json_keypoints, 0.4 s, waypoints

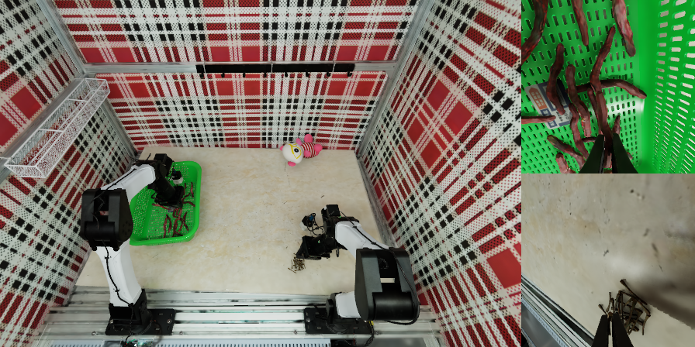R 196 -208 43, -1 56 -83, 12 -82 -56, 2. L 402 261 51, 4 -19 -98, -4 -98 19, 6. Camera -127 -70 878, 64 0 -77, 0 -100 0
{"right": {"points": [196.6, -275.3, 142.2, 194.6, -198.9, 49.0, 197.2, -217.2, 36.6]}, "left": {"points": [397.4, 284.2, 169.1, 402.0, 248.7, 53.8, 402.9, 274.1, 48.9]}}

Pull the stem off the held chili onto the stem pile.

{"right": {"points": [189.6, -278.2, 140.5, 184.2, -201.9, 47.5, 185.6, -218.3, 36.1]}, "left": {"points": [392.2, 288.8, 160.8, 393.6, 258.8, 44.1, 394.1, 281.6, 40.5]}}
